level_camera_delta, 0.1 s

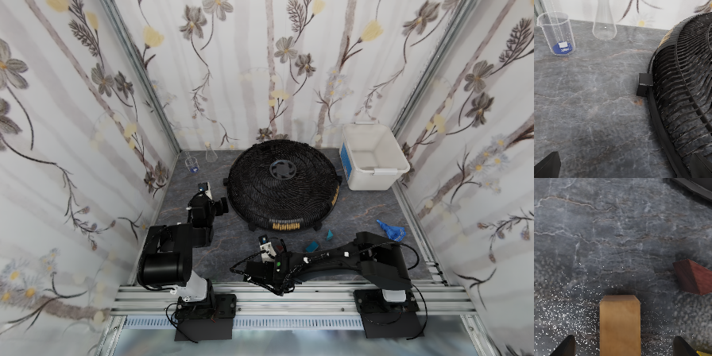R -4 830 253, -14 87 47, 95 -2 32, 68. L -245 779 514, -5 42 91, 99 -7 8, 94. Camera 870, -1 78 62, 100 2 0

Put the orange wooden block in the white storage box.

R499517502499498501499 L500500500
